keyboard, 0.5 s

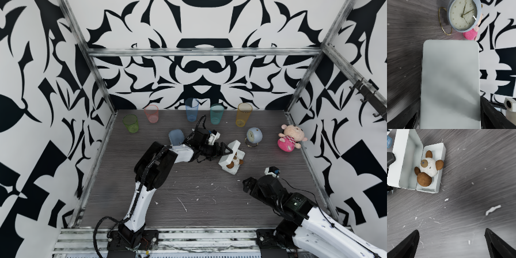R 275 800 312, -17 77 61, 87 41 -28, 89. L 174 821 494, 91 42 7, 42 -88 -22, 77. Camera 890, 1 78 62, 100 -1 0

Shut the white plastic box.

L> d12 f3 s7 i8 j15 x10
